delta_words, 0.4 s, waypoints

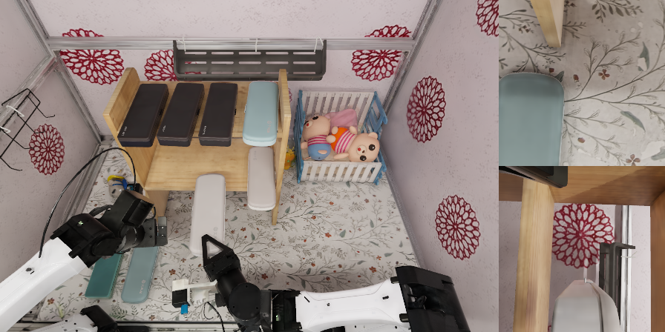R -94 606 277, -54 1 84, -4 -100 -1, 19. L -273 691 354, 0 85 53, 100 -2 5, 91. Camera 883, 0 77 64, 100 0 0

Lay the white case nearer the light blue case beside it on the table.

R right 5 down 70 near 40 ccw 2 tipleft 1 close 19 L right 41 up 45 near 6 tipnear 1 ccw 6 tipleft 1 open 1
